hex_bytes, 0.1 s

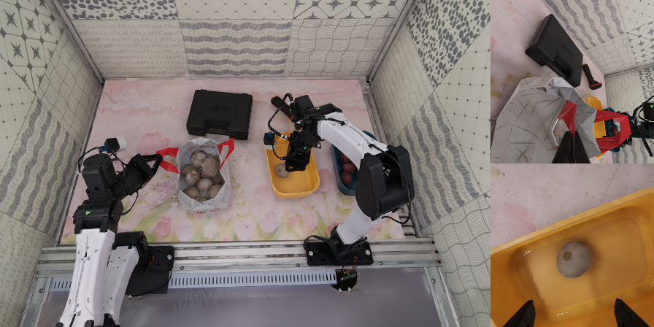R 162 823 474, -20 98 4, 23 1 97, 71. L -238 709 410, 46 37 81, 57 -82 6, 4. Camera 925, 1 87 49, 100 -1 0

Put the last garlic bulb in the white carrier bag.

80180281E8008008003B8800800800800800800FF7
